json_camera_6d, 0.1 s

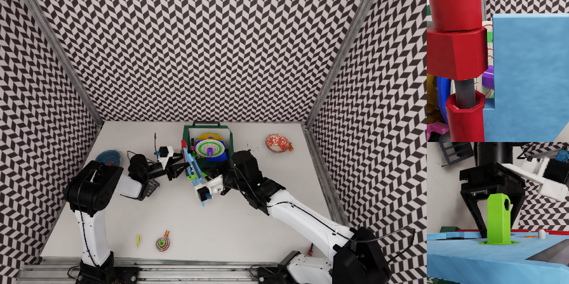R -25 106 750, -76 -9 64, -20 -91 -37, 20. L -115 75 889, 91 -32 25, 40 70 -59, 41. Camera 870, 0 -64 -77
{"right": {"position": [-0.025, 0.106, 0.750], "rotation": [-0.616, 0.405, -0.676, -0.196, -0.910, -0.366], "gripper": 0.020}, "left": {"position": [-0.115, 0.075, 0.889], "rotation": [-0.009, -0.638, -0.770, 0.404, 0.702, -0.586], "gripper": 0.041}}

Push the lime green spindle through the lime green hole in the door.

{"right": {"position": [-0.030, 0.111, 0.742], "rotation": [-0.587, 0.446, -0.676, -0.197, -0.888, -0.415], "gripper": 0.000}, "left": {"position": [-0.115, 0.075, 0.889], "rotation": [-0.009, -0.638, -0.770, 0.404, 0.702, -0.586], "gripper": 0.000}}
